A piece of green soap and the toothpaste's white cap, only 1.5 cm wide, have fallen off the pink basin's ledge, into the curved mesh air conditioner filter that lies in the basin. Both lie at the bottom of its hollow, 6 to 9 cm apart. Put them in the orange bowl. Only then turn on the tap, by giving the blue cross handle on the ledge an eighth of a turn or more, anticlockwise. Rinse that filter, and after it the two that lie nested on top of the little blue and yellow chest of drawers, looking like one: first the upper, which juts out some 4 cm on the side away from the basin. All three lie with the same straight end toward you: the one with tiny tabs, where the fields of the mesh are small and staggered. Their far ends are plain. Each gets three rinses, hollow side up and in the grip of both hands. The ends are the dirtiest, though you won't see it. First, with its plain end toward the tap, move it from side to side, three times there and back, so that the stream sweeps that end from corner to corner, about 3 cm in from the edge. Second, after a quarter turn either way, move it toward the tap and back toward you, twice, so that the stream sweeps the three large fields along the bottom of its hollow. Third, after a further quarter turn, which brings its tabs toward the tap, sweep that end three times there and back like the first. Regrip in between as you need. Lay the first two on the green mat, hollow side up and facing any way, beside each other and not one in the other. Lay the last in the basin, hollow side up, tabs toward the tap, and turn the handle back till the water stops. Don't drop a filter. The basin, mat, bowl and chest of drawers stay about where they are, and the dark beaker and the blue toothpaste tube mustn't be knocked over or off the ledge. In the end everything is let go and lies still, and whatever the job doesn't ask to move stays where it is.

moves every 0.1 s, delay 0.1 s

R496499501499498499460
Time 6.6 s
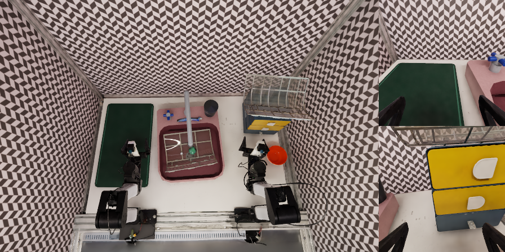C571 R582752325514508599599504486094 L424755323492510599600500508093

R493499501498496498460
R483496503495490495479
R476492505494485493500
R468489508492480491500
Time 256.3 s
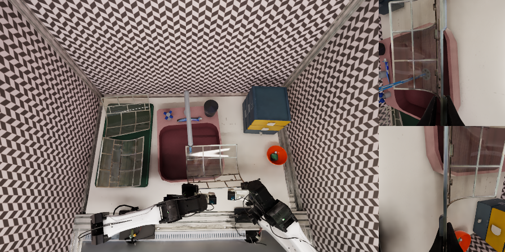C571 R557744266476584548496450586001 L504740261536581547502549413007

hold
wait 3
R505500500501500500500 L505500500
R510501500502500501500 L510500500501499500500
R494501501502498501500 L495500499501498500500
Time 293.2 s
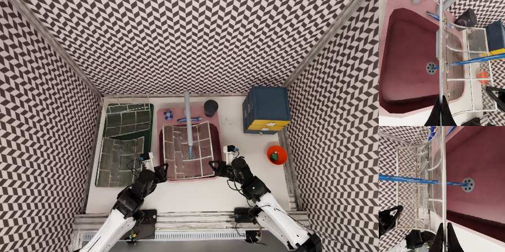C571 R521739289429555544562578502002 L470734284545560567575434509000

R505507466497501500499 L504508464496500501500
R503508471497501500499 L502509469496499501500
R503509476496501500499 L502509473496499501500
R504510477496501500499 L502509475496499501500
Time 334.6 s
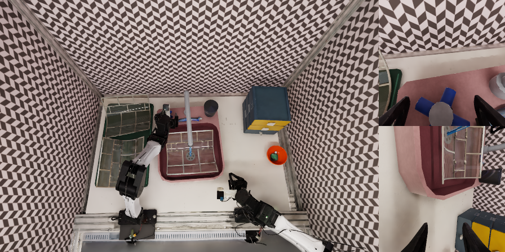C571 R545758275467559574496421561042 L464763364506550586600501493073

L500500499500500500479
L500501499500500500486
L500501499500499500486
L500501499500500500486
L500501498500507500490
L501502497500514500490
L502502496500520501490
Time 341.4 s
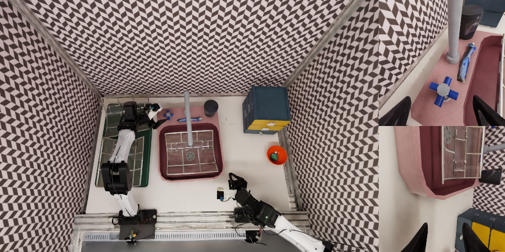C571 R545758275467559574496421561042 L459748357574546548551508414079

L500502500
hold
hold
hold
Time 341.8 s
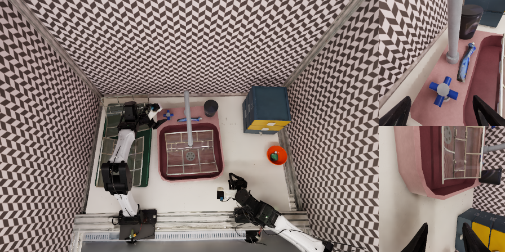C571 R545758275467559574496421561042 L459748357574546548551508414079

done
